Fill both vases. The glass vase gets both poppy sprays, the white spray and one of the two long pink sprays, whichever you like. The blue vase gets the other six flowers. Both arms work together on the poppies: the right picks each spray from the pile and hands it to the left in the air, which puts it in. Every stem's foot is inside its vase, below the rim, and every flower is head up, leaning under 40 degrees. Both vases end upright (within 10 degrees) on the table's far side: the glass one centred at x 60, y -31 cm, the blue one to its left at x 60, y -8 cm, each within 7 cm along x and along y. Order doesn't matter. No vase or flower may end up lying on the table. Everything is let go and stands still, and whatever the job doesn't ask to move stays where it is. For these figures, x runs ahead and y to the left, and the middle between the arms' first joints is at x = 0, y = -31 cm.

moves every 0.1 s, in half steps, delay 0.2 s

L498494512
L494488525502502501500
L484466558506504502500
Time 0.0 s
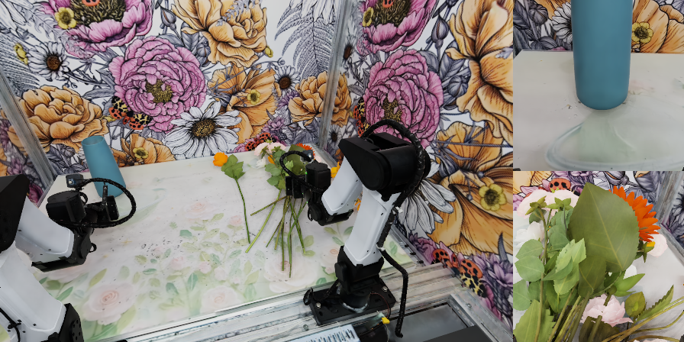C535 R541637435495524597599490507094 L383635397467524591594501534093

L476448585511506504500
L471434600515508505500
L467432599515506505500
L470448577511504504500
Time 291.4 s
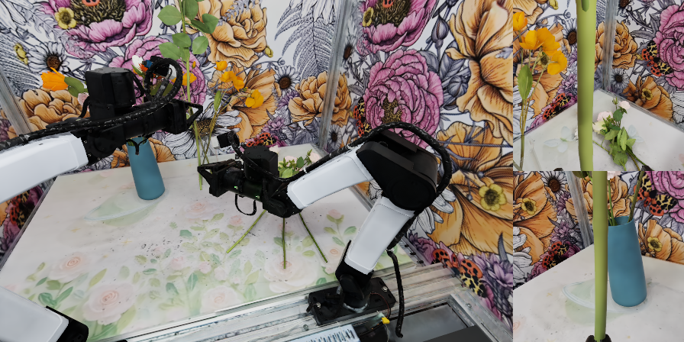C535 R462603396414502550550520584005 L465565402558511581581494442045

L501504503
L502506501
L502506501496500499460
L502506501496500499460
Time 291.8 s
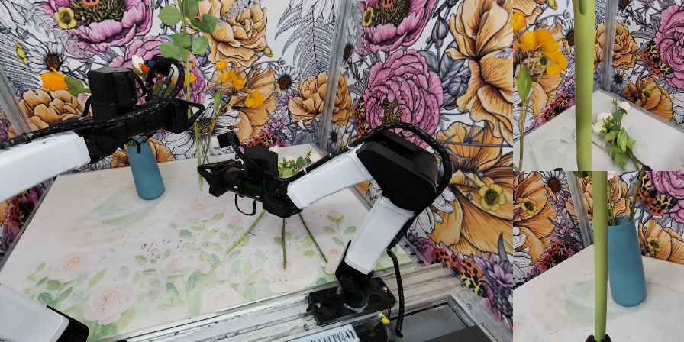C535 R462603396414502550550520584005 L465565403558511581581494442045

L501506503498500499476
L504506499498502499495
L504506499
L504506499
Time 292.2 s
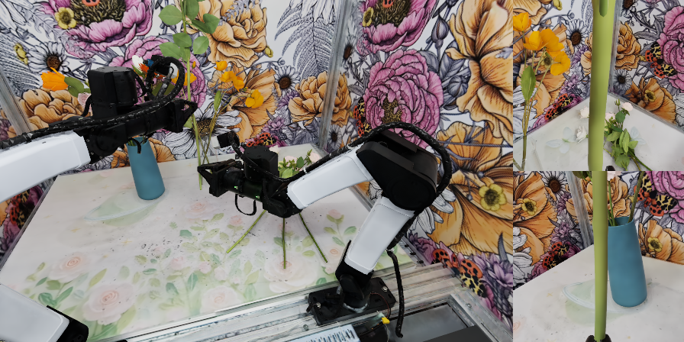C535 R462603396414501550550520585005 L465565403557511582582493444005

L504506499
L504506499
L504506499
L503506499
L504504499
L504504499
L503504499
L503504499
L503504499
L503504499
L503504499
L503504499
L503504499
R500498500500500500528 L503504499
R500498500500500500528 L503504499
R500498500500500500520
L489492503
L484488504504494501496
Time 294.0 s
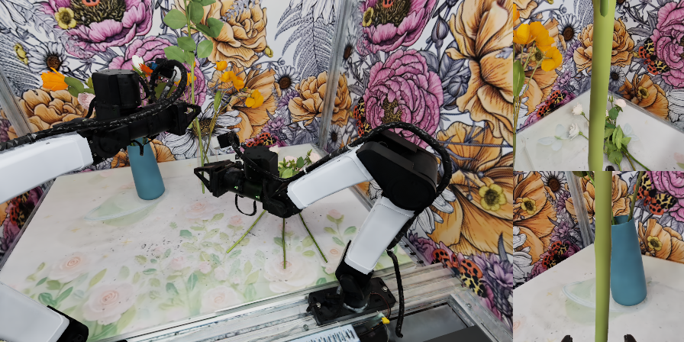C535 R462603396414502550550520584031 L467567402560512579580491441005

L486488504504494501496
L489488503504494501496
L489488503
R506498495 L489488501
R511500493 L492488500
R526498485501500498500 L494488500
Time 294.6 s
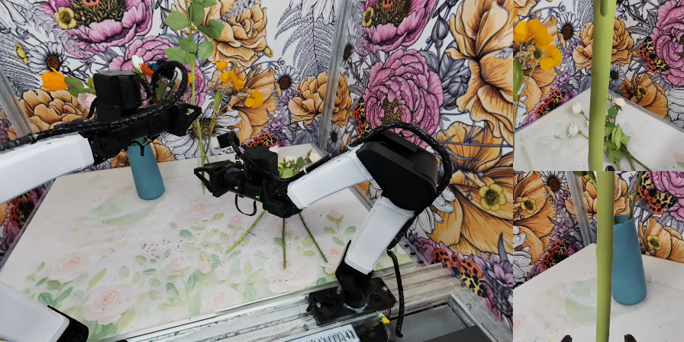C535 R462603396414502550550520584031 L467567402559512579580491441005

R541498477 L494488498
R559506466497500495500 L484482504506496500496
R569514460496500492500 L475476507508492500496
R574536462490502486500 L451466516513484500496
